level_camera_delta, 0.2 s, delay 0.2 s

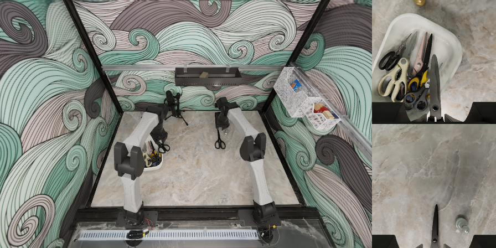R 230 807 634, -1 93 36, 100 1 1, 31. L -150 742 476, -18 98 12, 82 8 57, 25. Camera 878, 0 76 65, 100 0 0

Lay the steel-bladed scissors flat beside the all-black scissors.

R500500500500500500501 L526483478499512496475
